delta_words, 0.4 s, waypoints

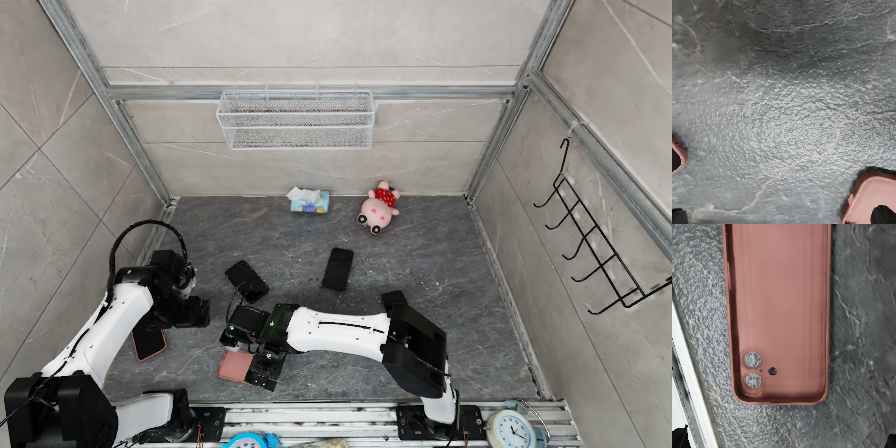R -162 804 236, -27 96 3, 24 4 97, 90. L -374 786 324, -1 100 7, 100 1 6, 91. Camera 888, 0 77 64, 100 0 0

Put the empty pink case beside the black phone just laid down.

R left 25 up 11 away 2 tipaway 3 ccw 2 tipleft 3 open 1 L right 0 tipaway 0 open 1
